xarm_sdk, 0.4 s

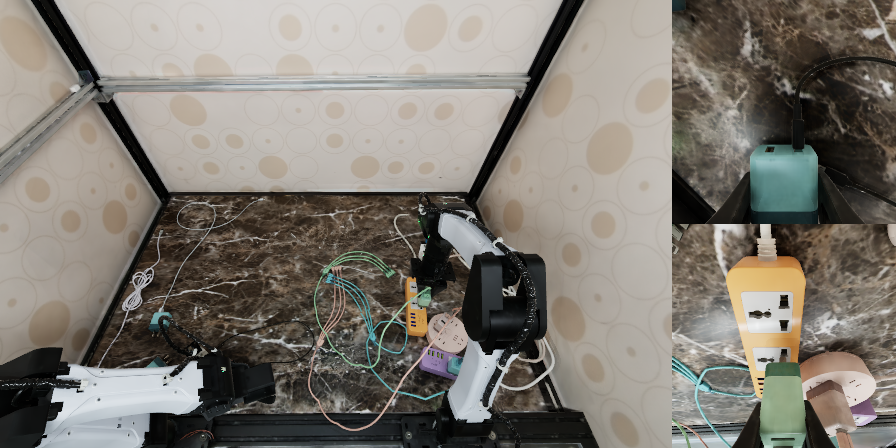R 300 -296 88, -25 3 -97, -12 -99 0, 26. L 103 203 19, 30 29 -91, 69 -72 -1, 43. Camera -60 -58 798, 64 -1 -77, -1 -100 0
right.set_servo_cartesian([300.5, -296.3, 87.5, 179.9, 14.3, -6.9])
right.set_gripper_position(229)
left.set_servo_cartesian([102.6, 202.5, 19.0, -179.6, -24.5, 43.5])
left.set_gripper_position(388)

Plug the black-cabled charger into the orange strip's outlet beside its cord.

right.set_servo_cartesian([299.6, -296.8, 81.6, 179.8, 15.3, -6.9])
right.set_gripper_position(0)
left.set_gripper_position(0)
